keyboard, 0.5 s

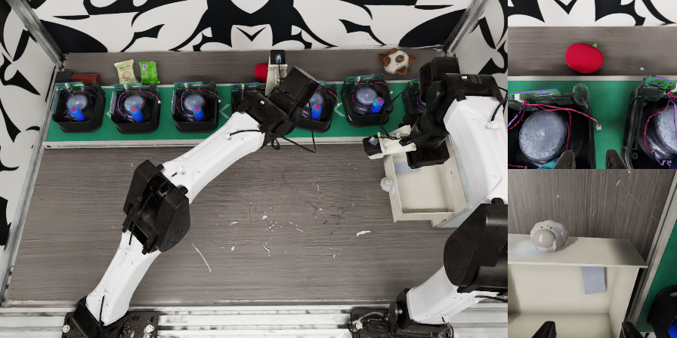R 318 726 354, 6 100 6, -9 -6 99, 41. L 32 744 518, -3 66 75, 100 2 2, 21. Camera 881, -2 91 41, 100 2 0

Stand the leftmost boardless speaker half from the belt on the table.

R> d9 w4 i1 q3 L> a1 r1 w1
